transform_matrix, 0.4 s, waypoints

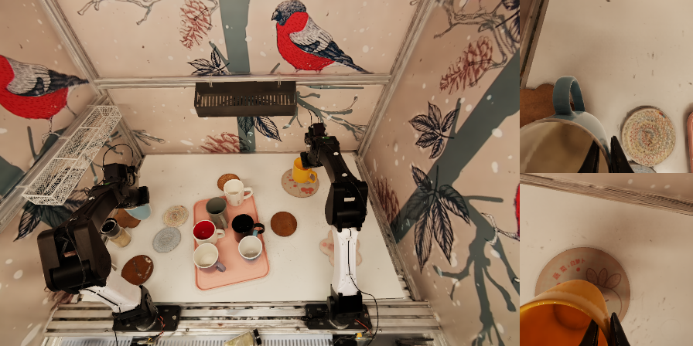R 561 -281 120, 45 -2 -89, 11 -99 8, 11. L 387 397 119, 48 4 -87, 17 -98 5, 10. Camera -127 -65 877, 65 1 -76, -1 -100 -1
right matrix: 0.887 0.108 0.448 0.561 0.132 -0.991 -0.022 -0.281 0.442 0.078 -0.894 0.120; gripper: 0.011
left matrix: 0.857 0.173 0.485 0.387 0.177 -0.983 0.038 0.397 0.483 0.054 -0.874 0.119; gripper: 0.010

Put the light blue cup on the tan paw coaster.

right matrix: 0.886 0.107 0.450 0.563 0.131 -0.991 -0.022 -0.281 0.444 0.078 -0.893 0.120; gripper: 0.000
left matrix: 0.701 0.522 0.487 0.408 0.431 -0.853 0.294 0.453 0.568 0.004 -0.823 0.133; gripper: 0.000
